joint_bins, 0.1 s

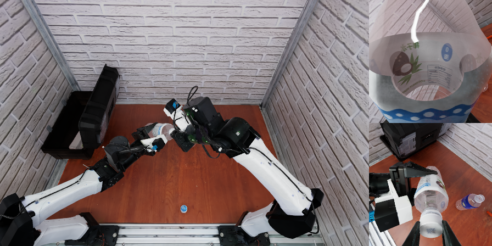R joints 51 81 106 -66 3 -2, 246 -32 379, 51 55 -65, 75 -66 4, 28. L joints -39 69 41 25 -1 50, 316 40 292, 78 -63 -6, -44 -47 -76, 60. Camera -131 -51 893, 63 -1 -78, 0 -100 2

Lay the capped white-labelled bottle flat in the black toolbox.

129 128 127 129 129 166 46 127 129 128 130 128 127 132
